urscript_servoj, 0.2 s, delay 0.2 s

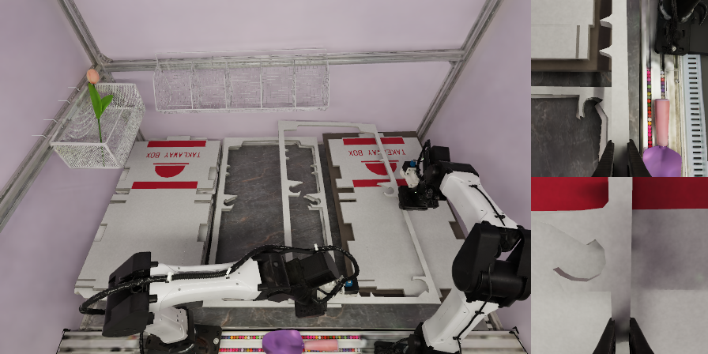R joints -5 107 87 -57 -7 -11, 403 -323 109, 24 10 -97, 10 -99 -8, 13. L joints -73 85 63 -38 5 10, 95 -54 134, 4 -50 -86, -100 -10 1, 12. Camera -93 46 876, 60 8 -79, 9 -100 -3
servoj([-0.0864, 1.8628, 1.5221, -1.0007, -0.1265, -0.1836]) # right
rq_move(220) # right
servoj([-1.2677, 1.4899, 1.1063, -0.6559, 0.0947, 0.1737]) # left
rq_move(221) # left

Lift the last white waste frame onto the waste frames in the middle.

servoj([0.1205, 1.8009, 1.4831, -0.9543, -0.0346, 0.0260]) # right
rq_move(255) # right
servoj([-1.1949, 1.2716, 0.9314, -0.7501, 0.0823, 0.2809]) # left
rq_move(255) # left
